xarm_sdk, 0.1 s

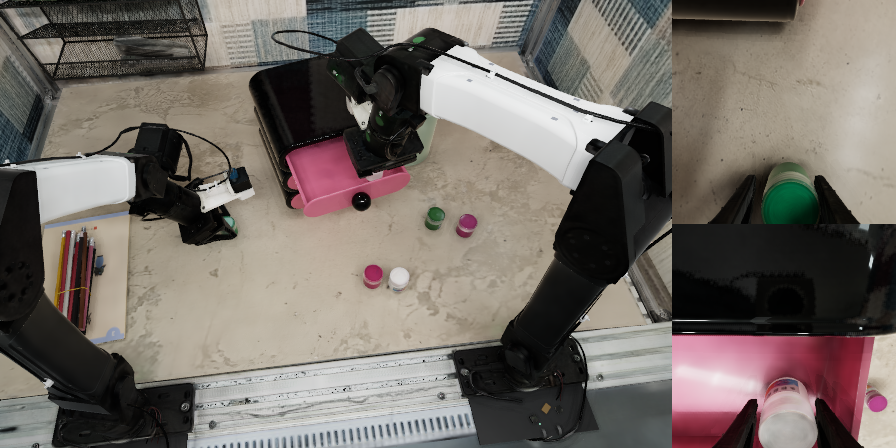R 303 -110 158, 22 5 -97, 25 -97 1, 43. L 305 155 25, 12 -48 -87, -97 -25 0, 42. Camera -123 0 714, 51 -6 -86, -12 -99 0
right.set_servo_cartesian([302.9, -110.0, 158.5, 179.5, -13.2, 14.8])
right.set_gripper_position(400)
left.set_servo_cartesian([305.3, 155.4, 24.9, 179.7, -29.7, -75.1])
left.set_gripper_position(391)

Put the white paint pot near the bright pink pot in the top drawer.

right.set_servo_cartesian([302.6, -110.0, 159.2, 179.7, -13.4, 15.0])
right.set_gripper_position(442)
left.set_servo_cartesian([302.5, 155.5, 20.0, 178.6, -29.3, -74.6])
left.set_gripper_position(164)
